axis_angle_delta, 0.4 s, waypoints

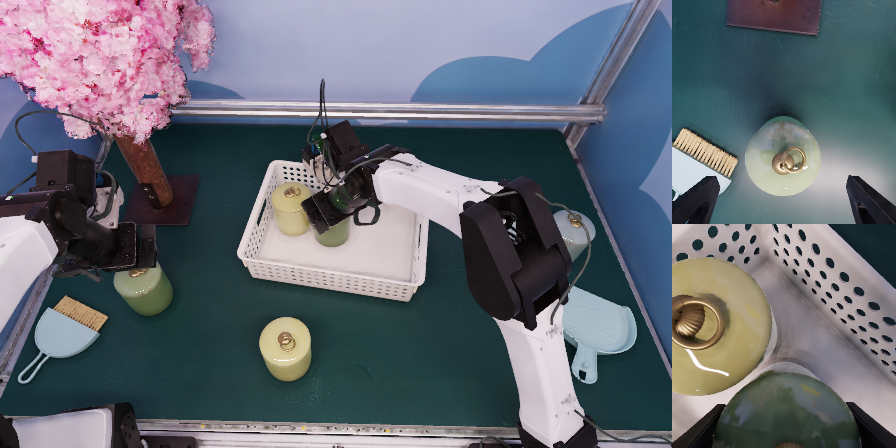R 436 15 74, 39 30 -87, 61 -79 0, 80. L 275 347 140, 37 6 -93, 15 -99 0, 93. Camera -104 -6 751, 60 1 -80, 2 -100 0

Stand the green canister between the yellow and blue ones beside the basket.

right position: -0.1 0.0 8.7; rotation: 0.40 -0.92 0.02 1.1; gripper: 3.9
left position: 0.4 -4.2 3.5; rotation: 0.21 0.47 0.86 2.8; gripper: 9.4
